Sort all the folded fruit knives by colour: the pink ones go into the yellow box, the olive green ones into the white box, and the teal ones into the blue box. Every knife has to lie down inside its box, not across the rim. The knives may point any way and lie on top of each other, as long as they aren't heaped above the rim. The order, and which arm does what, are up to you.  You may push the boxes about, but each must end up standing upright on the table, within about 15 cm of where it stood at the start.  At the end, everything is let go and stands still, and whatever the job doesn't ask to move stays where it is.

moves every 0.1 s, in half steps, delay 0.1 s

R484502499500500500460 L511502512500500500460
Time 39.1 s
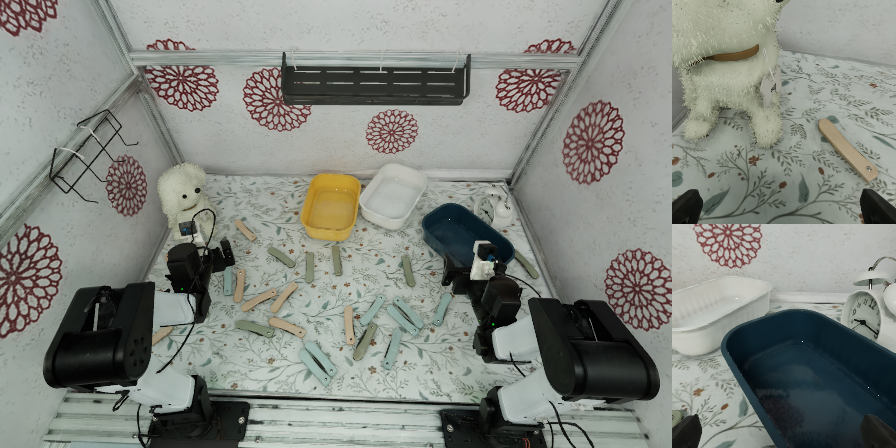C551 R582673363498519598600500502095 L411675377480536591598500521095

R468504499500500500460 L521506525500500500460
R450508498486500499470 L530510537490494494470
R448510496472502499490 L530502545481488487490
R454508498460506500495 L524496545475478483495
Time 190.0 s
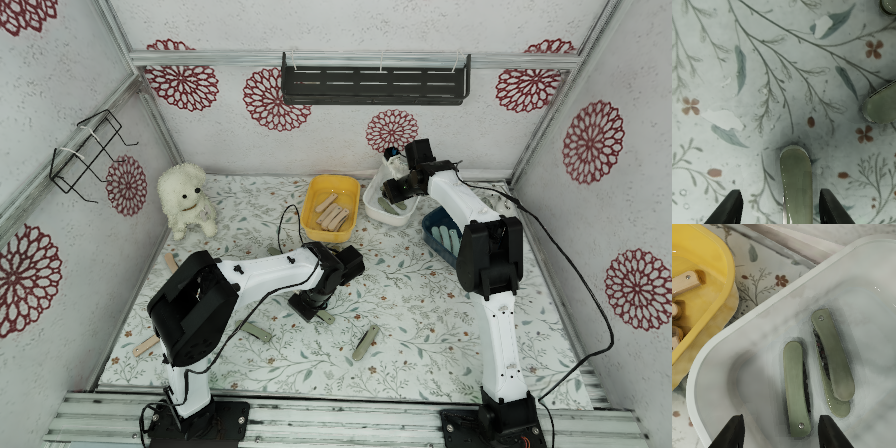C551 R543673421469579553588503547046 L479689338474595518563502578045

R484492413486532501500 L413462534514512505500
R486494417490534502500 L416464540518512503500
R486492421494534502500 L418466540518512503500
R486496423496534502500 L418468540518512505500
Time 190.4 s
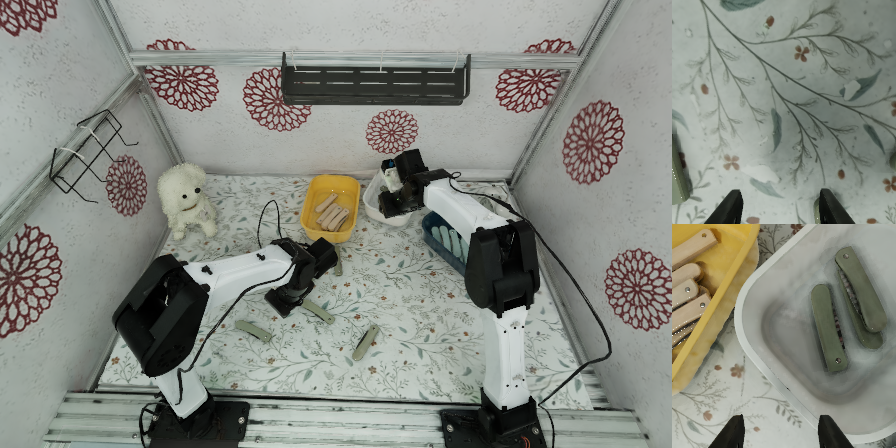C551 R539673405476584548593506535046 L466687340474595518565504576045

R485496425498536502500 L418470542518512505500
R485502425498536500500 L418472542518512505500
R487504425498536500500 L416472542518512505500
R487508425498536500500 L418472542520512507500
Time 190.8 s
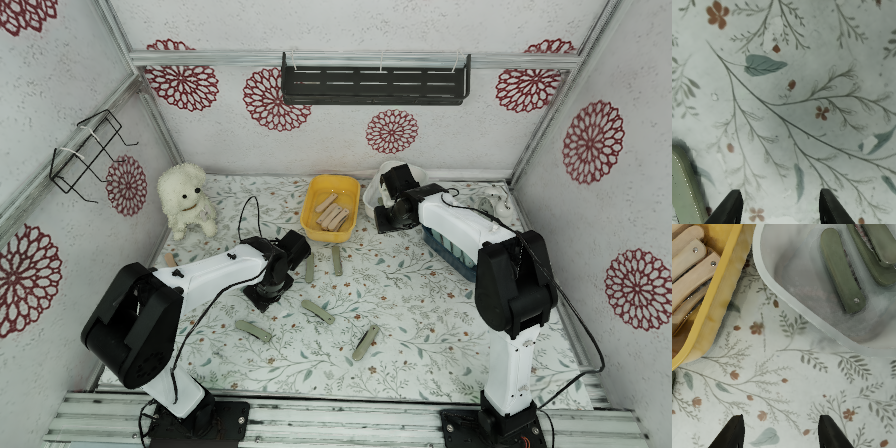C551 R535673390484587547597507522046 L454687343475595520567502574045

R491510424498538500500 L418474540520512507500
R490512422498538500500 L418476540518512507500
R490514422500538500500 L418474540518512507500
R492516420500540498500 L420474542518512507500
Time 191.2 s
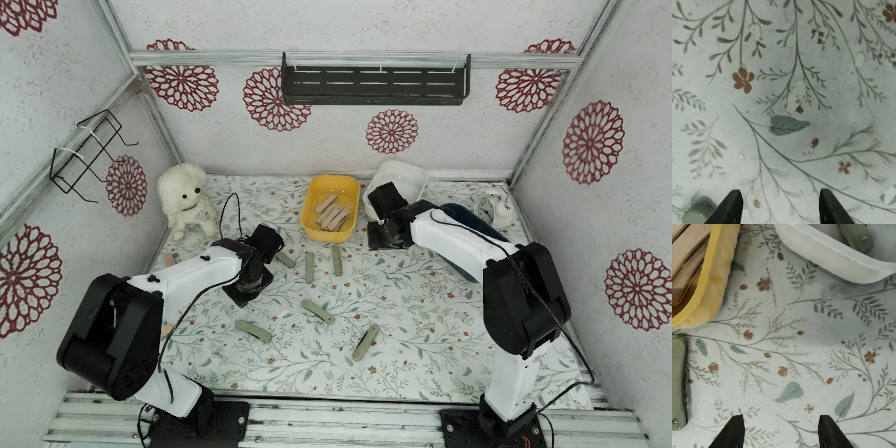C551 R531675376492589546600506507046 L440687347475594524569500572045

R494518418500540498500 L422476540518514505500
R496520418498540496500 L422478538518514505500
R500522414498540496500 L424478537518514505500
R502524414498542494500 L426476539518514505500
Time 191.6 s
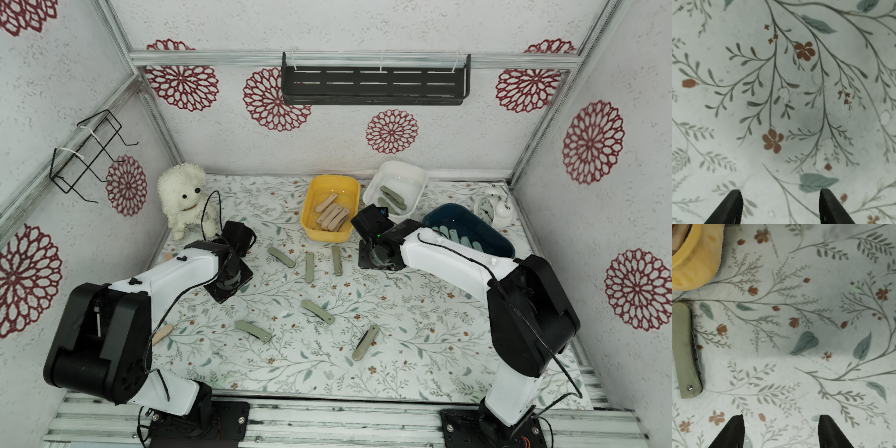C551 R526677363498589545600506493046 L427688351474593526571500570045

R504526412500542494500 L426474541518514505500
R504524412500542492500 L424474541520512505500
R506524412500542492500 L424476539518512505500
R508522412502542492500 L424478537518512507500
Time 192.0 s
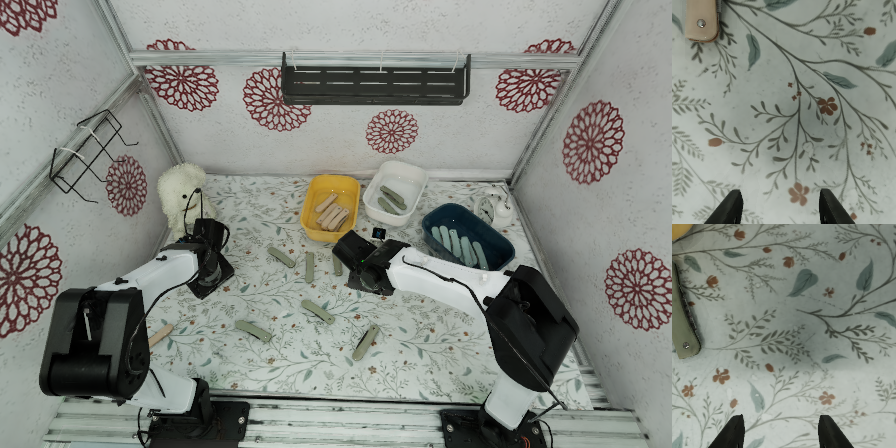C551 R522680349506590544597504478046 L416688354476592530574497568045

R512524411502542490500 L424480539516514507500
R514524411504542490500 L422484540516514507500
R514524411503542488500 L420486540514512507500
R518528417503540486500 L424480543516512509500
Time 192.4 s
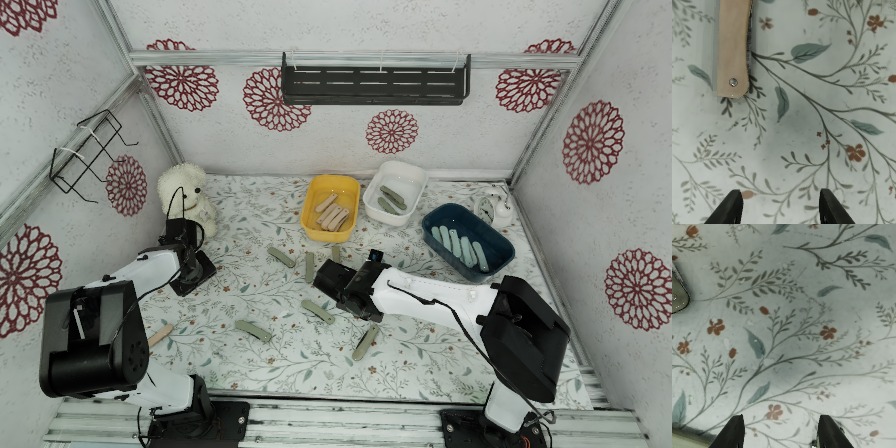C551 R517682336511590543593506464046 L404689357477592533576496565045

R525530427503538484500 L432472547518512509500
R527528441503534482500 L440464547520510509500
R528522463503526484500 L456462542518508509500
R527514471503520484500 L460464538516506509500
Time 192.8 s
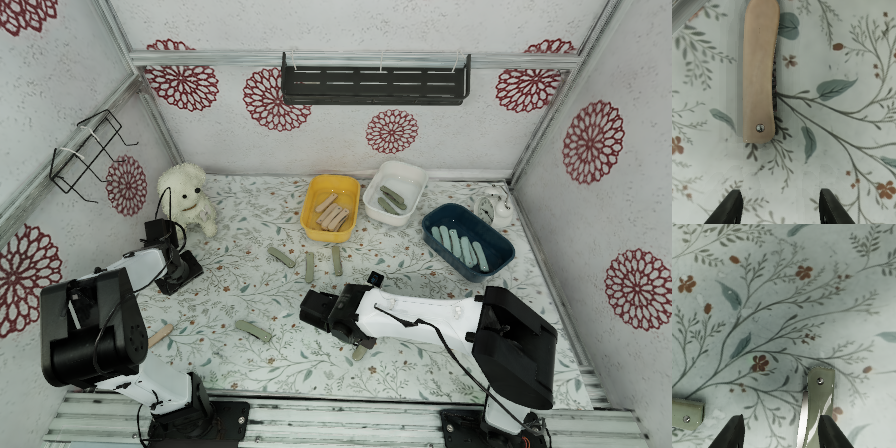C551 R515684325517589541588505453046 L396691359479592534578494562045

R523510477503516486500 L461466534516504509500
R521510475503512486500 L457468532516502509500
R521512475503510484500 L459466530514500509500
R521512479503510484500 L461466532515500511500
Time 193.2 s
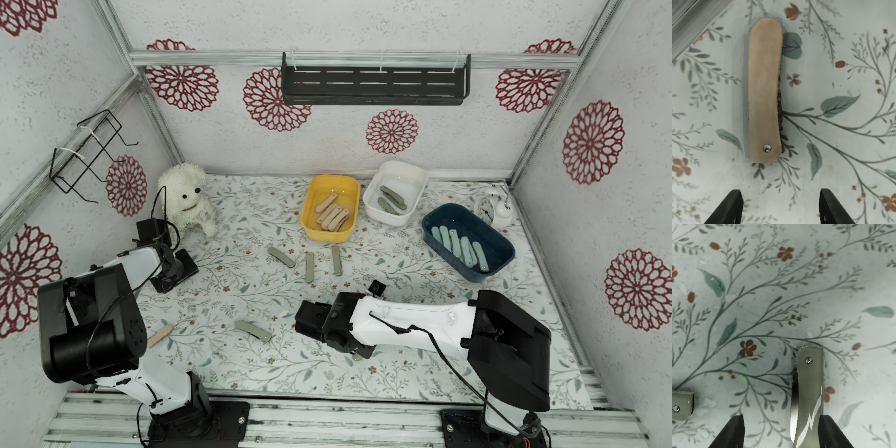C551 R514685320520589540584505446046 L393691361480591536580493560045

R521512481503510484500 L463464532515500511500
R521512481503508484500 L461466528514500509500
R523510481503508484500 L461466526514500509500
R523510487501506484500 L465466526514498509500
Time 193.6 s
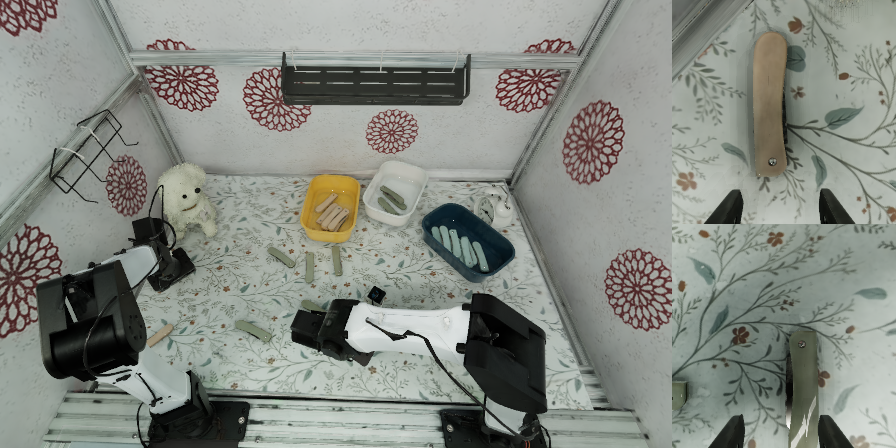C551 R513686317522589540582505443046 L391691362480591537580493560045

R526508493501504484500 L471466525514498509500
R526508497501504484500 L475466525514498509500
R526508497501502484500 L475466523514498509500
R526508497501502484500 L475466523512498509500
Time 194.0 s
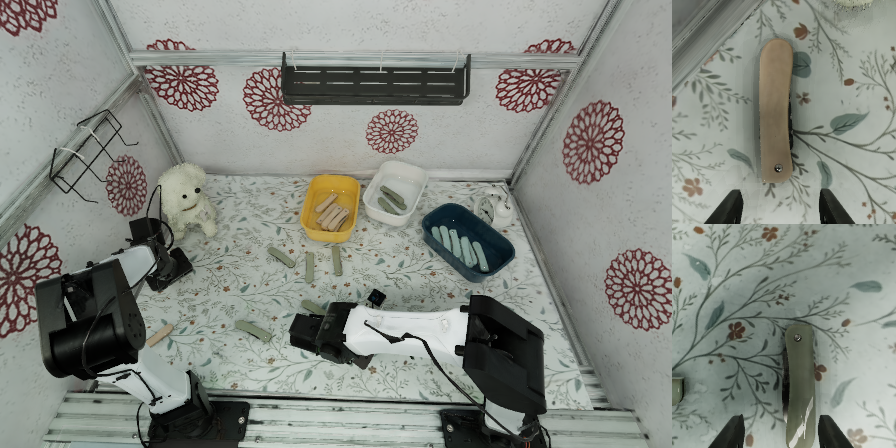C551 R513686316523589540581505442046 L390691362480591537580493559045

R524508497501502484500 L475466523512498509500
R522508499501500486500 L479468521512498509500
R516504499502500490500 L487478513508498508500
R510500502502500494500 L492486504504500506500
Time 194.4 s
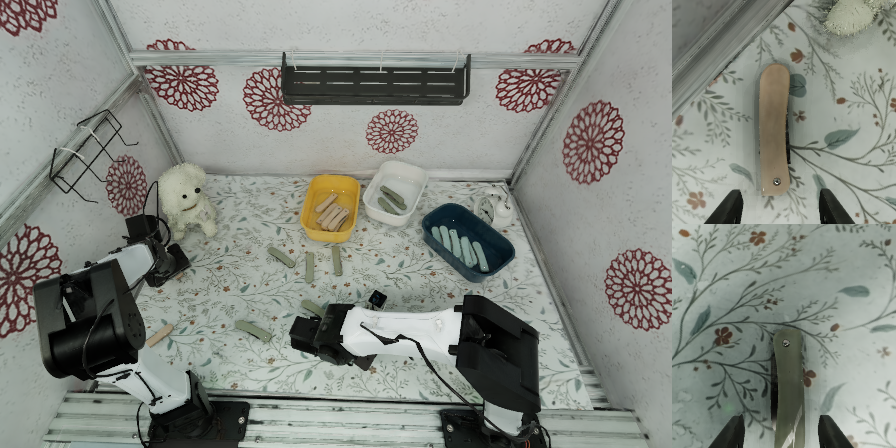C551 R515687316527588540581501442046 L388688365478589541580492559045

R506500500 L494488500
L494490498
L496490498
L498494498
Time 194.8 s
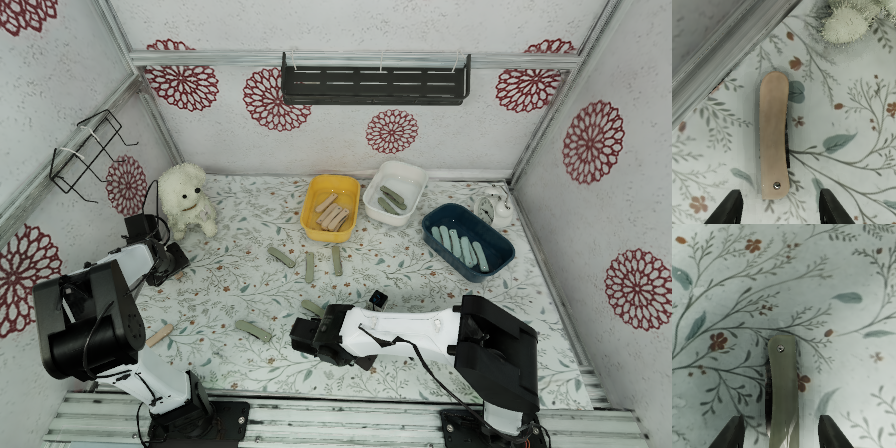C551 R516687316529587540581500442046 L387688365477588542581493559045

hold
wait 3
R506516508 L492518508500498498500
R513528513500498500500 L487530515
R515538517 L483538519
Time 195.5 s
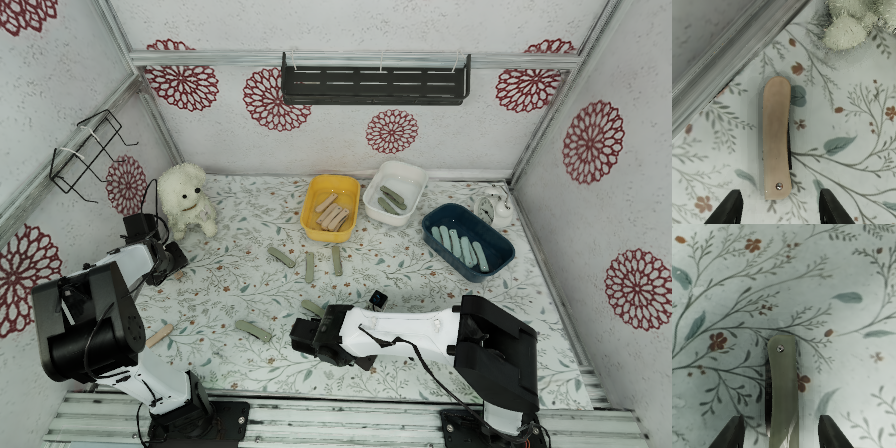C551 R517687316529587540581500442046 L386687366476587543580493559045

R511534520500494502500 L485544519
R505528522500496504500 L489538519
R501524520502496504500 L491530518
R499520518 L493528518
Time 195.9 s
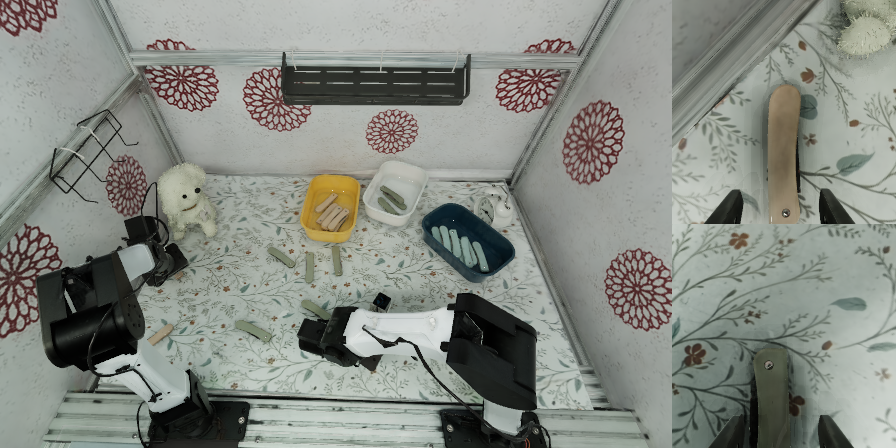C551 R519692317530587540582498442046 L384691367475587542579494560045

R501520516 L495528516
R503520516 L497530516
R505520516 L497532514
R503516514 L499528512
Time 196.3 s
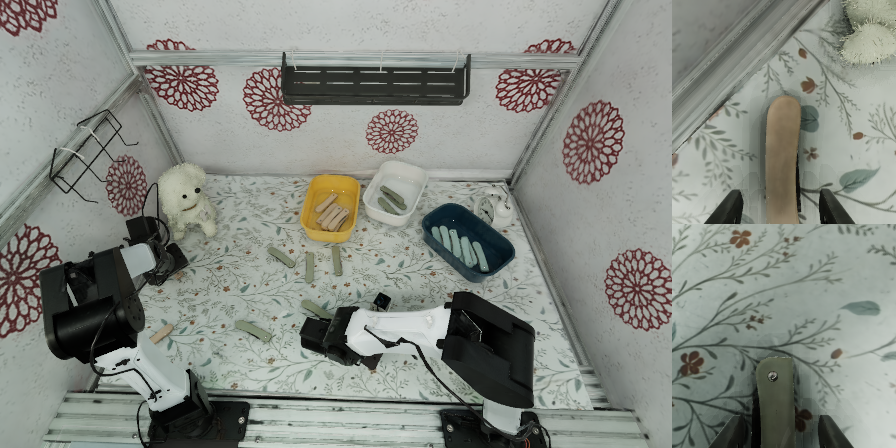C551 R520695319529587541582499443046 L383693369475587543580493560045

R501512512 L500524508
R498506510 L500518506
R500506508 L500518504
R502504506 L502518504
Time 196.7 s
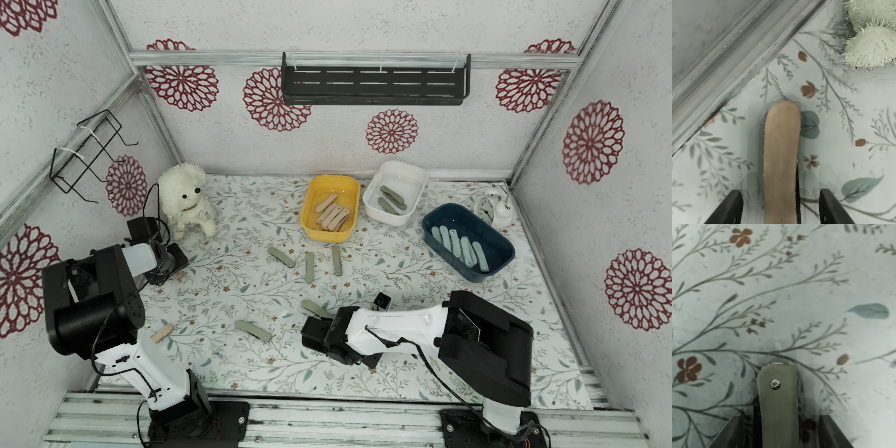C551 R520696319529587541582500443046 L382694370475587543580493560045

R502504506 L502520502
R502504506 L504516502
R502504502 L504510502
R502504500 L502506500
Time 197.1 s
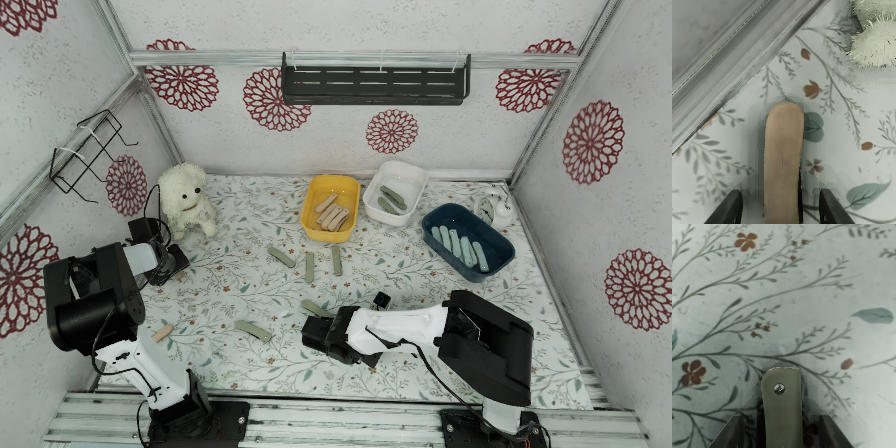C551 R520696320528586542583500444046 L382696370475587542580494560045

R502504498 L502506500
R502504498 L502504498
R502504496 L504504496
R502504496 L504506496
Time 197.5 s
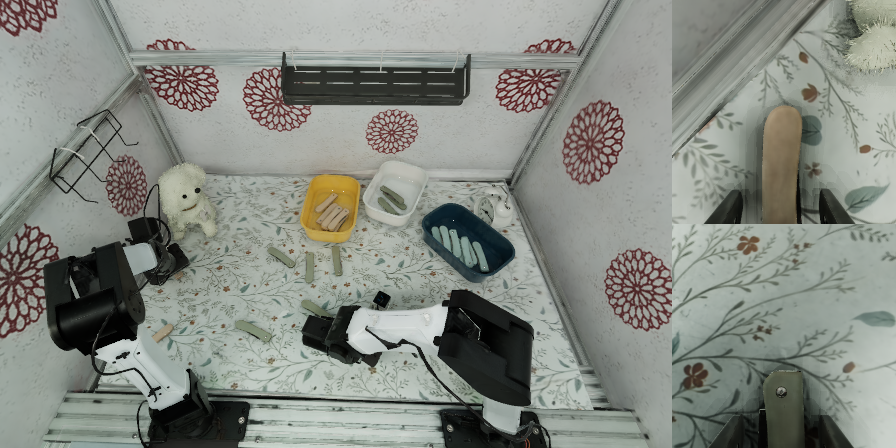C551 R520696321528586543583501444046 L382696371475587543580493560045

R502504496 L504504496
R502504496 L504506496
R502504496 L504504496
R502504496 L504504496
R502504496 L504504496
R502504496496500500460 L504504496498498498460
R502504496496500500460 L504504496498498498460
R504504494496500500475 L502502498498498500476
R502502492496500500477 L502502496498500500478
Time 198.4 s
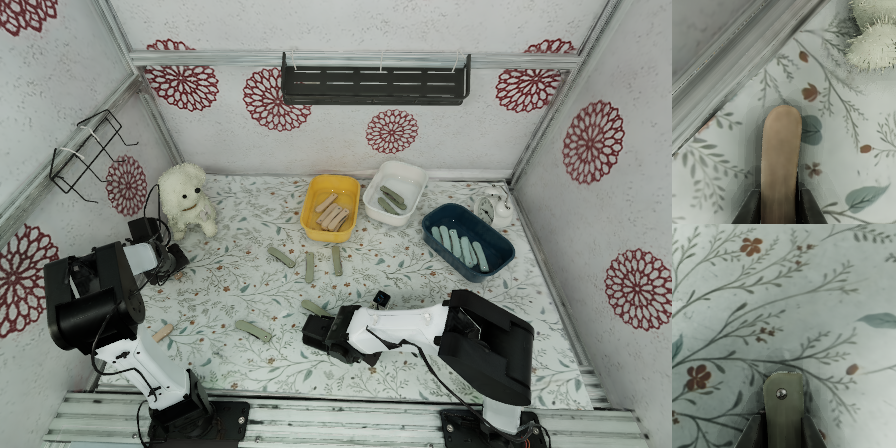C551 R520696321528586543583501444024 L382696371475587543580493560022

R504502492496500500477 L502502496498498500478
R504502492496500500477 L502502496498498500478
R504502494 L502502496
R502502494 L500502496
R502502494 L500502496
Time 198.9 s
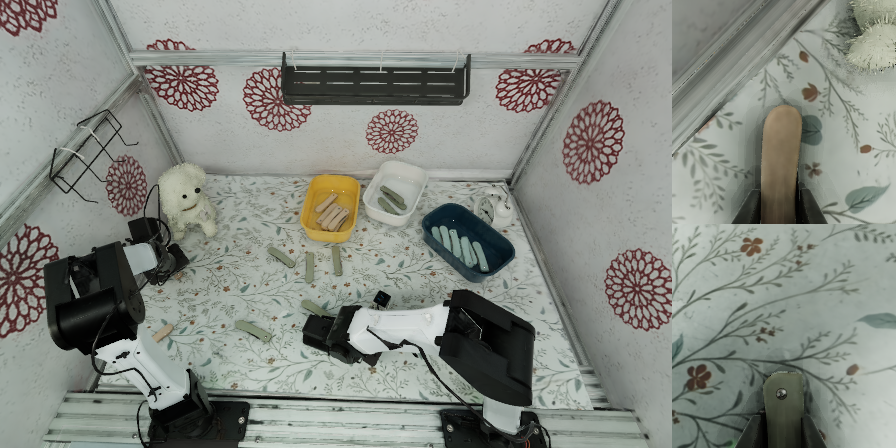C551 R520696321527586543583502444024 L382696371475587543580493560022

R502502494 L500502496
R504502494 L502502496
R504502496 L502502496
R504502496 L500502496
R504502496 L500502496
R504502496 L500502496
R504502496
R502502496
R502502496
R502500496
R502502496
R502500496
R502484496 L502484496500502500490
R500466496 L504466494
R500442510498494498490 L507438488498508500490
R495420530504486500490 L507412488498512500490
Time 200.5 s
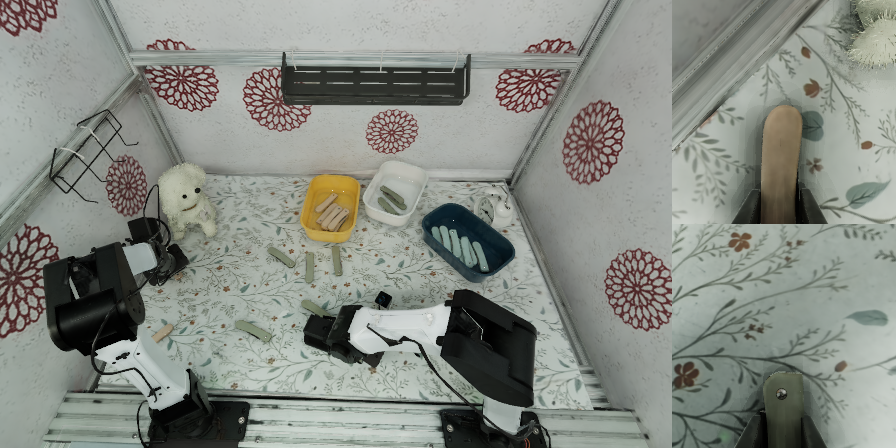C551 R521696320529587541583499444024 L382696370476588542579493561022

R491406564512478503490 L506388496502520504490
R486400589518472505490 L504372508508524506490
R489410603520468505490 L506368510510526506490
R491420611522464503490 L514374507508528506490
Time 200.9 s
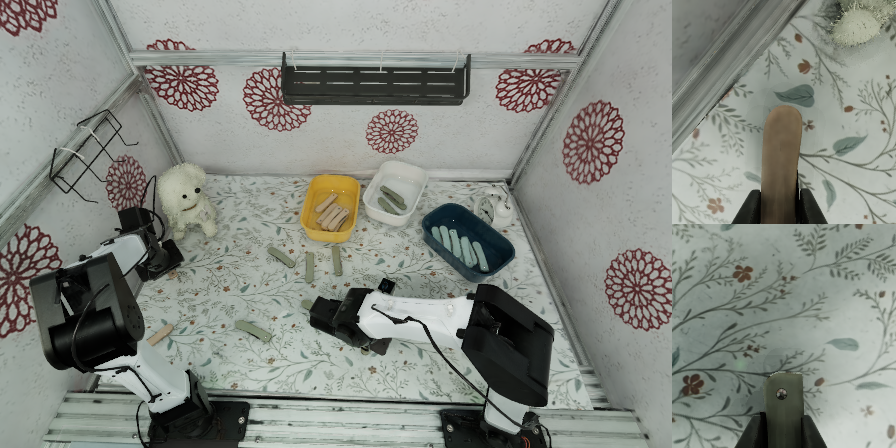C551 R524688323529589535586492450024 L385685365480591536583496556022

R493424616526462501490 L527382511508530504490
R488424623530462503490 L539388512508530504490
R482422629532462505490 L555398522508530504490
R482418635534462504490 L569408529510530504490
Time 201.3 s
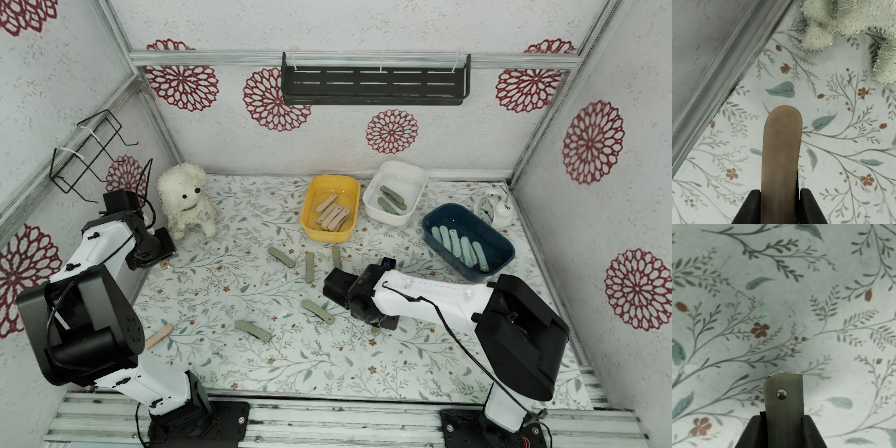C551 R529685334526590536592488463024 L387671365483592536588498547022

R484418637536464504490 L582424538512530503490
R486418639538464504490 L582438542512528503490
R486418637538466504490 L582450548514526503490
R486418639536466504490 L579458555516524503490
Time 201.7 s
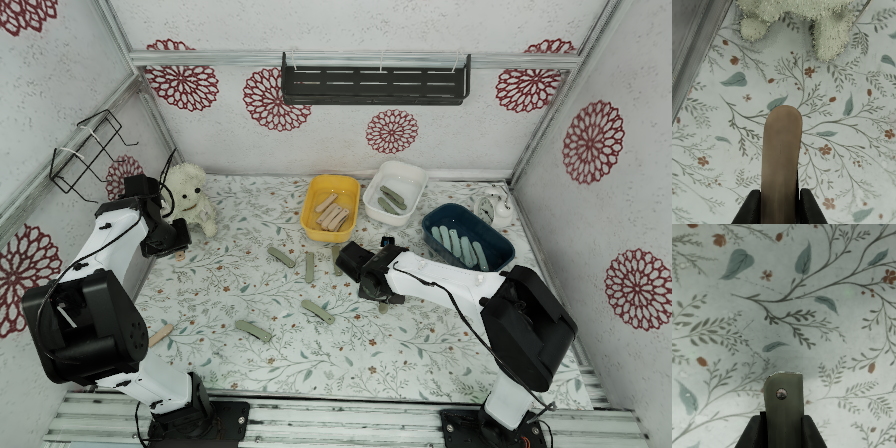C551 R532683347522589540596486477024 L401666368489593535594499533022

R484418641538466502490 L577468559516522503490
R486424641536466500490 L575476561514522501490
R488432639536468498490 L575478563514520501490
R492436638536468496490 L575478565516520501490
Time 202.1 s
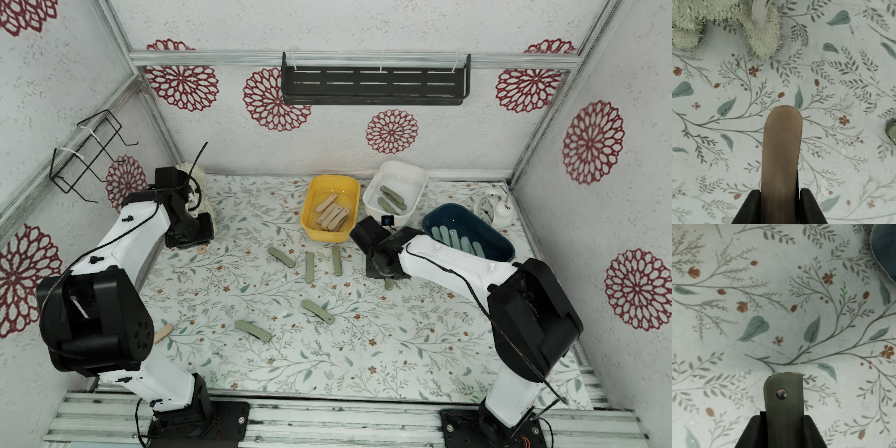C551 R535679359516588546599488490024 L413665372494593536598499521022

R494434638536470496490 L577476565516520501490
R494430640538470496490 L577476567518520501490
R494428642540470496490 L577476569518518501490
R496426642540470494490 L579476567518518501490
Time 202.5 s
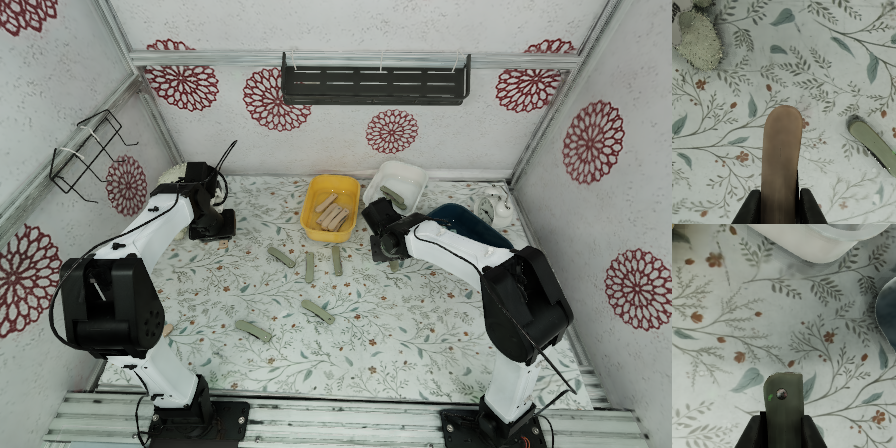C551 R538678374510586549599485506024 L427667378499594534600499507022

R498426642540472494490 L581476568520518499490
R500424644540472494490 L581474568520520499490
R502426642542474492490 L581476568520520499490
R504426642542474492490 L583474570520520497490
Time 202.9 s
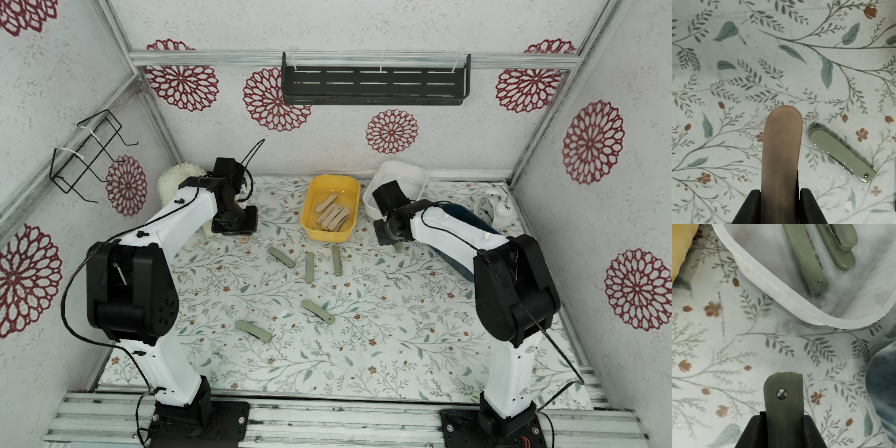C551 R541677388505584553597482519024 L439669384502594534600500496022

R506426640542474490490 L587476568520522497490
R508426642542474490490 L587476568520522497490
R510426642544476490490 L589478566520522497490
R510426640544476490490 L591478564518524497490
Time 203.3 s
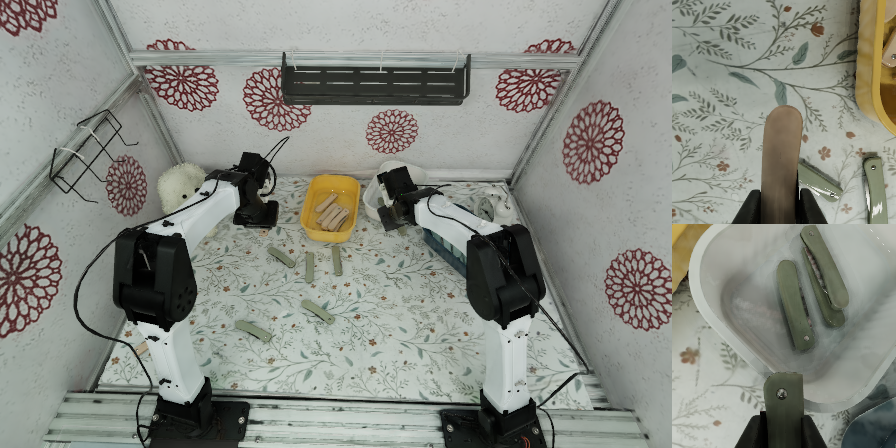C551 R544677402500582557592478531024 L452670390505593535599500486022

R512430638544478488490 L591478562518526497490
R512430638544478488490 L591480560518526497490
R514432636543478486490 L593480558518526495490
R516434635543478486490 L593482556516526495490
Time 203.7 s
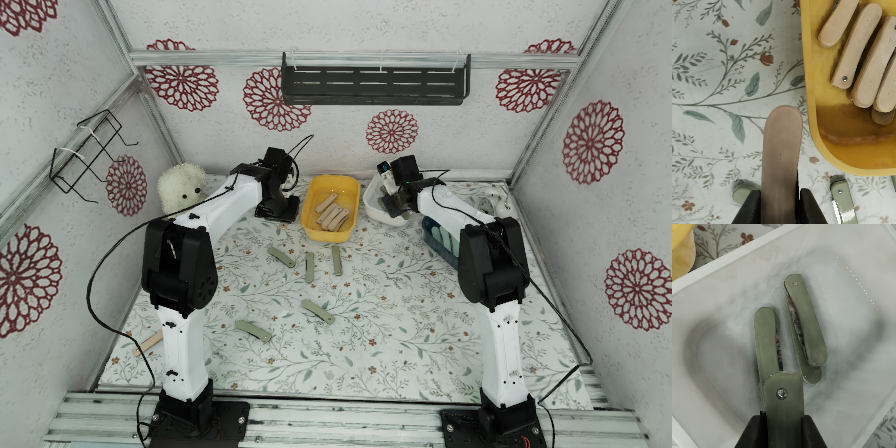C551 R547678417496579562587472541024 L465671397509593537597500475022

R518442631543478486490 L595486556516528495490
R520450627543480486490 L597488554516528495490
R519460621541480484490 L594500550516528495490
R517464619543480484490 L592506548516528493490
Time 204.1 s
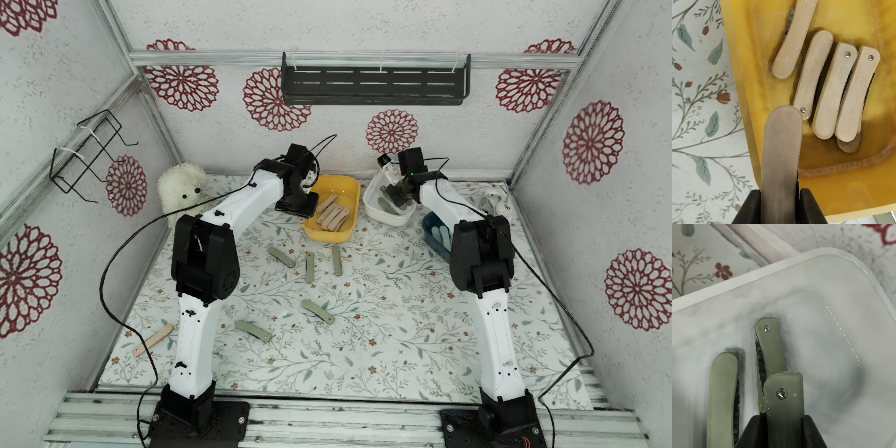C551 R550681432492574566580465549024 L478674404512592538593502464022

R510454592540488488490 L566500535514522493490
R507462576536488488490 L555506532514520493490
R505462570538490488490 L547508530516520491490
R505460574540490490490 L550510536518520491490
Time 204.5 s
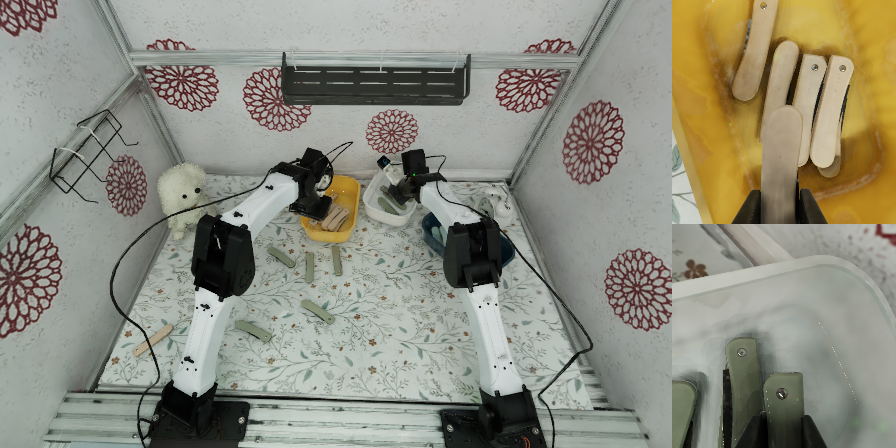C551 R552686439489572568573460555024 L485679406514592536590503457022

R509454564538496492490 L546500536520518489490
R509450560538498494490 L539502530518516489490
R504458550534500494490 L535500528518514489490
R500462548534500494490 L531504525516512489490
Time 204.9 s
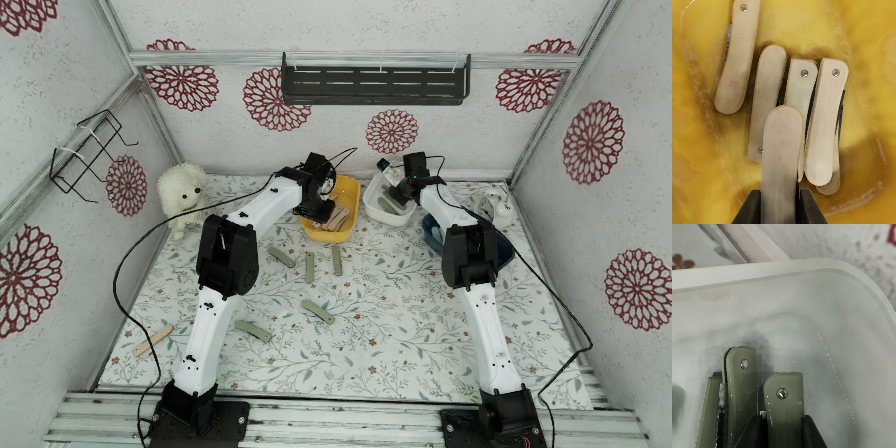C551 R553690443487570570569455557024 L487683408516592536588503452022

R502466546532500495490 L529502525516512491490
R504468544532502497490 L529500525516512491490
R504472542530502497490 L529500527516512489490
R506476540528502497490 L529502525516510489490
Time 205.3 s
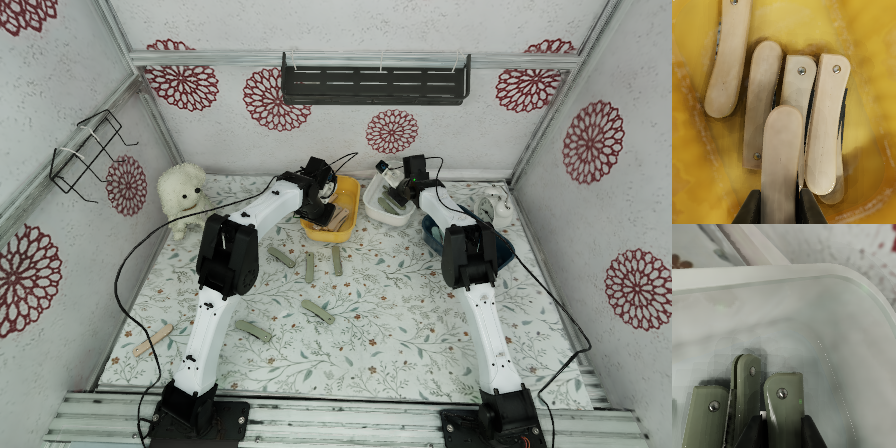C551 R553691445486567573566451557024 L488687408517591537586504450022

R504478538524502495490 L527504523516510489490
R502476536524502497490 L527498525516510491490
R502474534522504497490 L525490523514508491490
R501472530520504497490 L523488517510508492490
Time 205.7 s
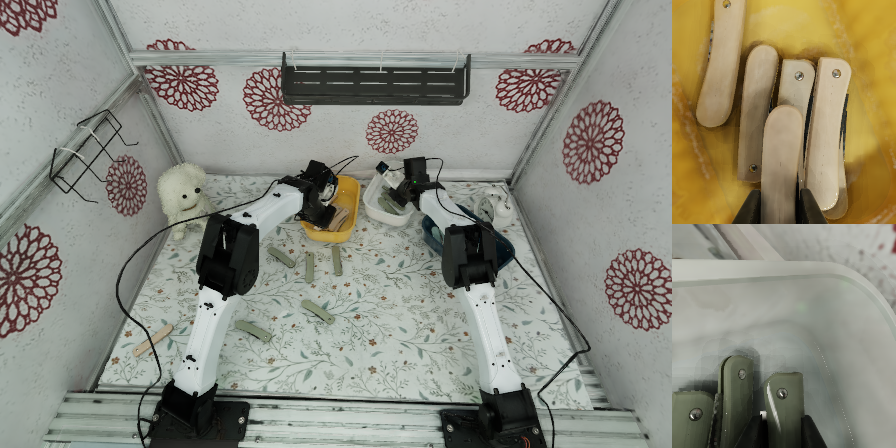C551 R553692446486565575565449557024 L489689409519590538586504449022

R501470530520504499490 L523488517510508492490
R503470530520504499490 L523490517510508492490
R501470530520504499490 L521488517510508492490
R501470528520504499490 L519490517510506494490
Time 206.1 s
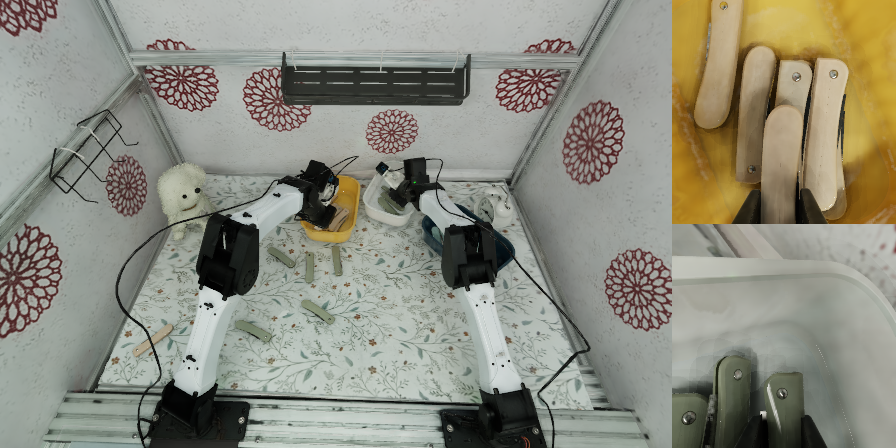C551 R553692447486565575565449556024 L489689409520590538585503448022

R503468524518504499490 L515490515510504494490
R505470520514506499490 L511492512506502496490
R505472514512504499490 L506494506
R503474512508504500490
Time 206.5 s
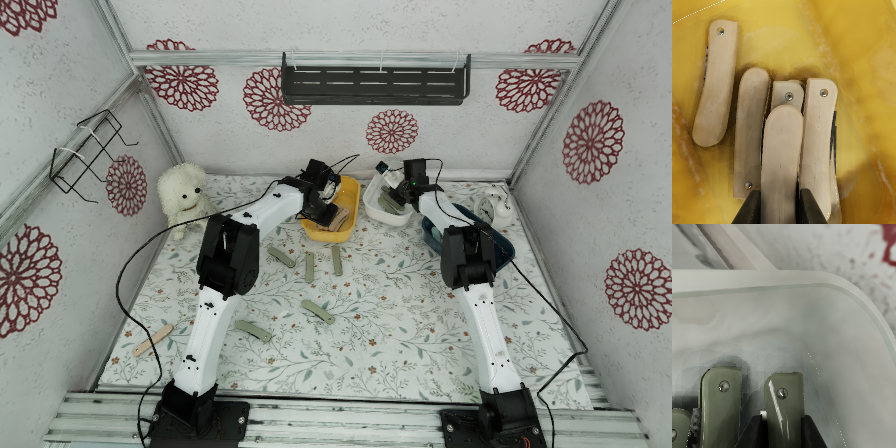C551 R553692449486561578565447554024 L491688411523588541584503446022

R502476508506502500490
R500482504
R500490500
R500494498
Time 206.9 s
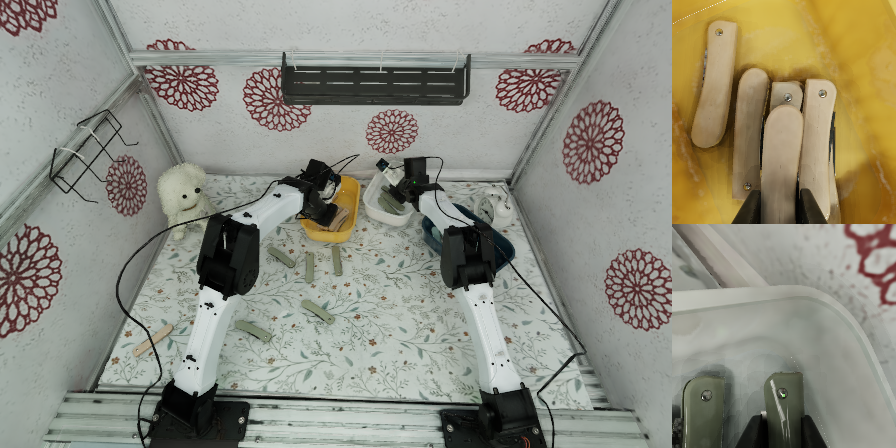C551 R554690450487558580565444551024 L491688411524588541584503446022

R500496498
R500496498
R500496498
R500496498
R500496498
R500496498
R500496498
R498496498
R500496498
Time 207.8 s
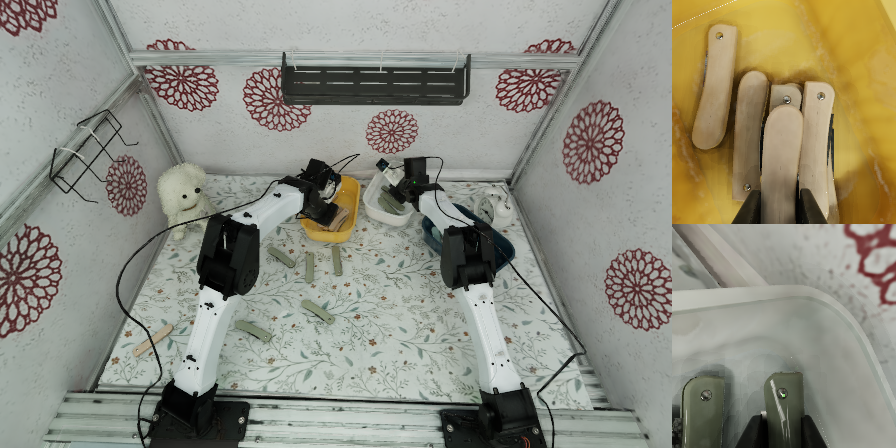C551 R554690450487558580565444551024 L491687411524588541584503446022

R500496498
R500496500500500500526 L500500500500500502525
R500492500500500500526 L500500500500500502525
R500470490500500500521 L496474496500500502521
R499448480 L493452488
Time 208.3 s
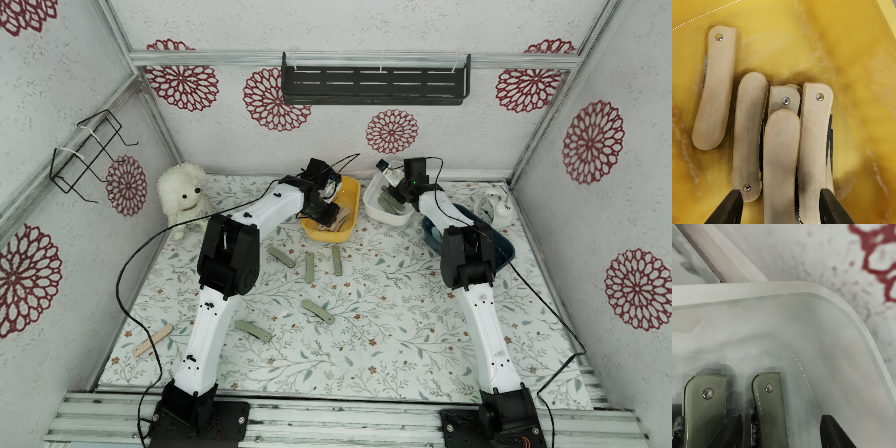C551 R554690450487559580565444551048 L492687411524588541584503446045

R488420452494498502500 L479418475498502502500
R479396437492496504500 L466388463498504502500
R469402427490496506500 L448386448
R457426426490496506500 L435388443504506500500
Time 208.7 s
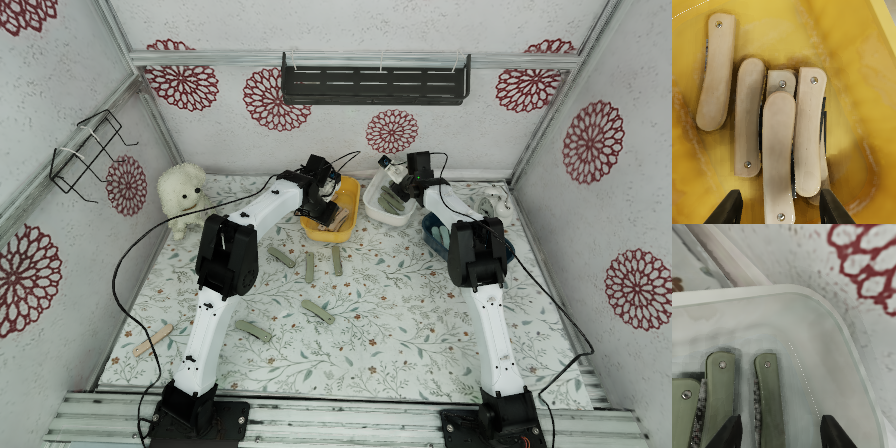C551 R554680443487562578566447553048 L490682407522590537583503445046

R451462426486494505500 L427410439504506500500
R451494424480494505500 L419448440
R453506424480496505500 L419478438500506502500
R456502422482496505500 L423490437500508500500
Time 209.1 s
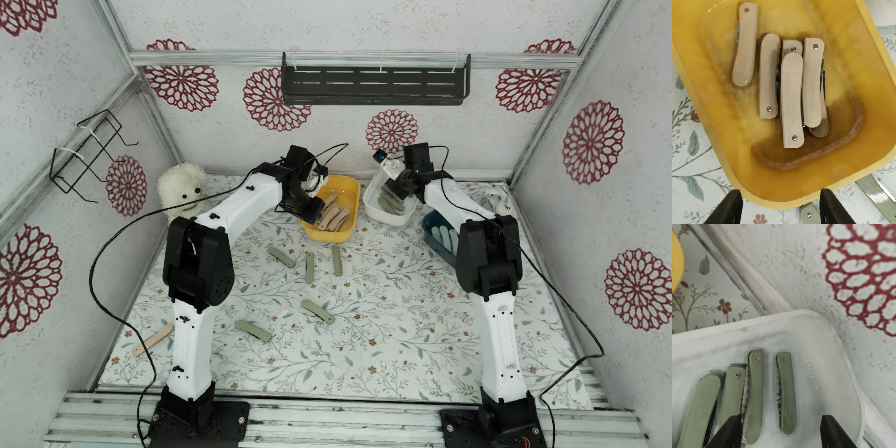C551 R548670434484564575565449556048 L481670400522590538582504443046

R452492422484496505500 L429484445504508498500
R451484424486496505500 L432474451508508496500
R451484428488496505500 L434474453510508496500
R453494426486496505500 L434476449510508496500
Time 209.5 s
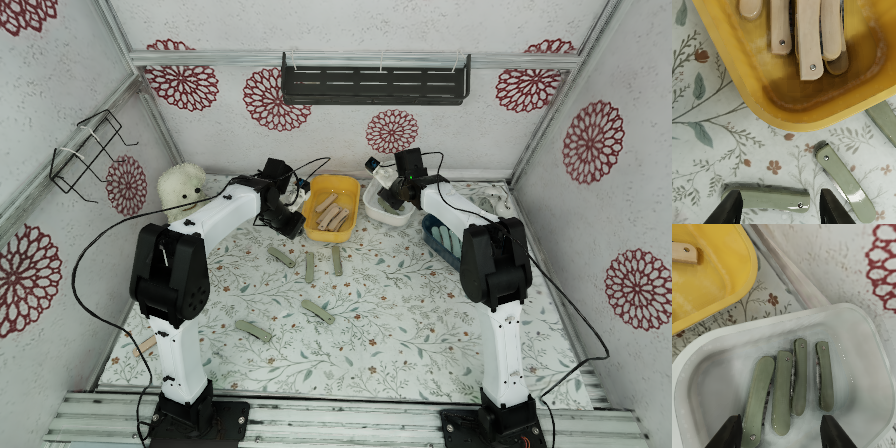C551 R541670421481570569565456562048 L469674389520592533581503442046

R453502424484498505500 L432482447508510498500
R455506424484498505500 L434484447506510498500
R453508424484498505500 L433486445506510498500
R453506424484498505500 L433490443506510498500
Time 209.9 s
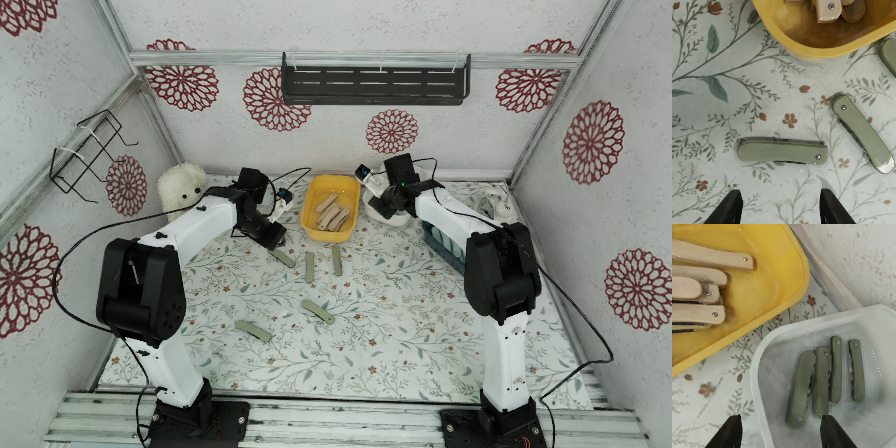C551 R532668409477574564564462567048 L456674380521592532580503440046

R457506426486498503500 L433492439506510498500
R457506424486498503500 L433492441506510498500
R457510424484500503500 L435492439506510498500
R457510426484500503500 L437494439504512498500
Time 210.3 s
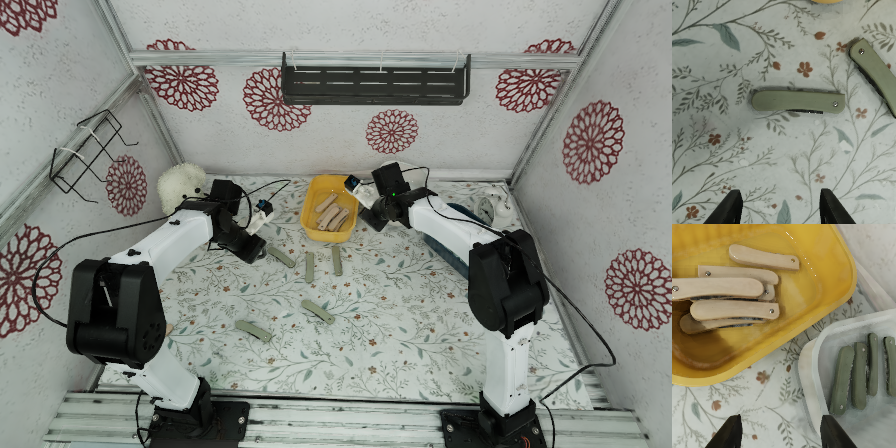C551 R524668397474577558563468571048 L444674371521593531579503439046

R457512426484500503500 L437498435504512498500
R459516424484498503500 L437500433502512498500
R459516424484498503500 L439504427500512498500
R459516424484500503500 L441504427498514498500
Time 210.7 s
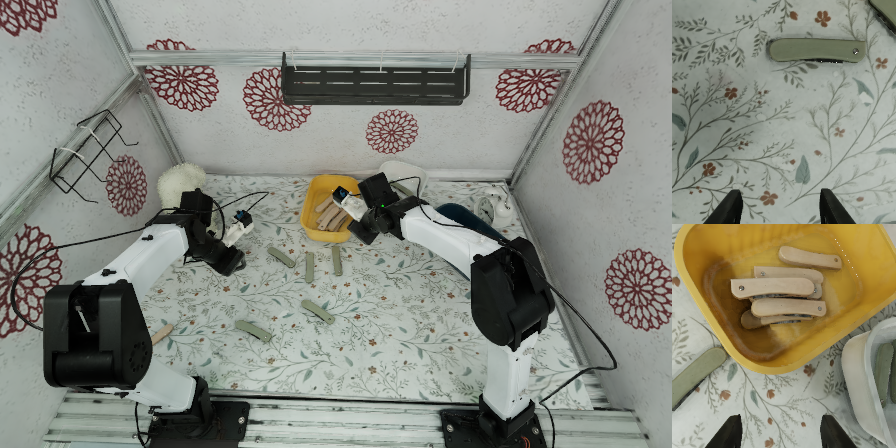C551 R516669386471580553562474574048 L432675363521593532578504437046

R457516424484500503500 L443504425498514498500
R459516424484500503500 L445506424498514498500
R459520426484500503500 L446508422498514498500
R461522426484500503500 L448508420498514498500
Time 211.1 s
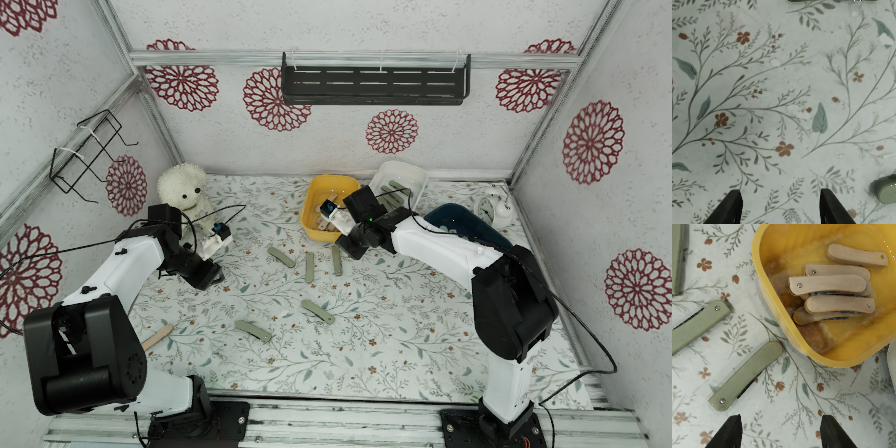C551 R508670374468582547561480577048 L420676354520593530577504436046

R461522426484500501500 L450508422498516496500
R461524426484498501500 L452508422498516496500
R461526428484498503500 L452508422498516496500
R463528428484500503500 L456508422498516496500
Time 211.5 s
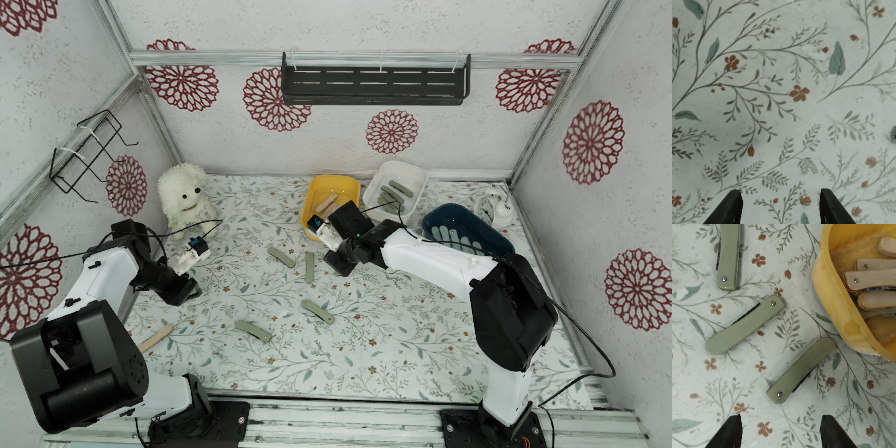C551 R500673363465584541559486580048 L408677345519594528576504435046

R463532428484500503500 L458510422498516496500
R459534430486500503500 L460514422500518494500
R459536432486498505500 L463516424498518494500
R459542440488498507500 L469530427498518492500
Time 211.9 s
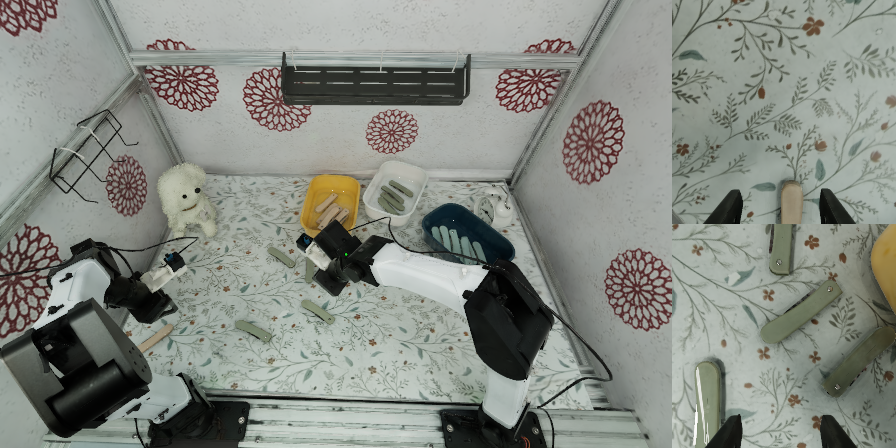C551 R494678352464587534558492581048 L396679336518595527574506433046

R462550448488498507500 L475544433496518492500
R464554456488498507500 L477548439498516492500
R470544467490498504500 L492538454498514492500
R477554479490500502500 L501538472500512496500
